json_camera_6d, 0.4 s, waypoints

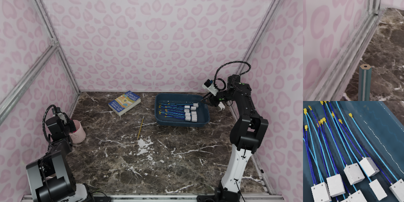R 317 -11 963, -63 14 76, 56 -60 57, 33. L -477 110 882, -37 -35 86, 92 -28 28, 14. Camera 890, 3 -66 -75
{"right": {"position": [0.317, -0.011, 0.963], "rotation": [-0.537, -0.789, -0.299, 0.561, -0.598, 0.573], "gripper": 0.033}, "left": {"position": [-0.477, 0.110, 0.882], "rotation": [-0.145, -0.895, -0.422, 0.917, -0.282, 0.283], "gripper": 0.014}}

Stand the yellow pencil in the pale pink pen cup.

{"right": {"position": [0.317, -0.010, 0.963], "rotation": [-0.536, -0.789, -0.299, 0.561, -0.598, 0.573], "gripper": 0.032}, "left": {"position": [-0.420, 0.102, 0.857], "rotation": [-0.134, -0.940, -0.314, 0.937, -0.223, 0.268], "gripper": 0.028}}
